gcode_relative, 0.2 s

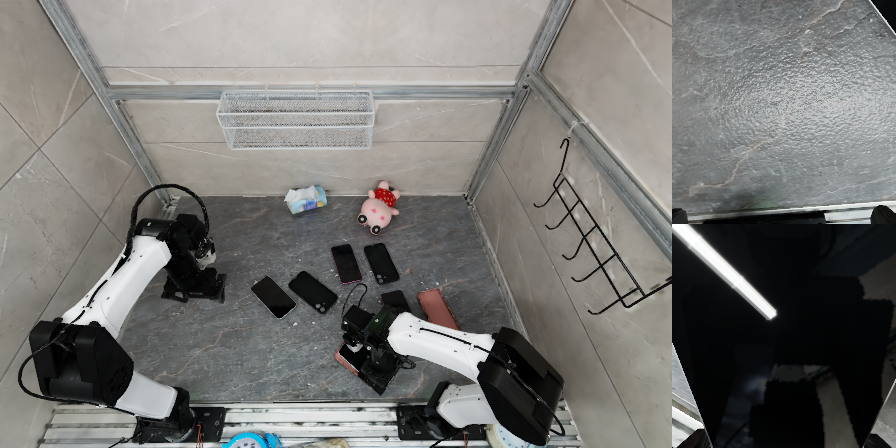R 101 -181 36, -10 -10 -99, 75 -66 -1, 71. L 249 271 156, -7 -4 -100, -5 -100 4, 91. Camera -117 -57 888, 64 -1 -77, -1 -100 0

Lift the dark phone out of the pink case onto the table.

T1 G91 G1 X0.0 Y0.0 Z0.0 A0.0 B0.0 C0.0 S60.0
T2 G91 G1 X0.2 Y0.8 Z0.4 A0.0 B0.2 C-0.2 S91.4
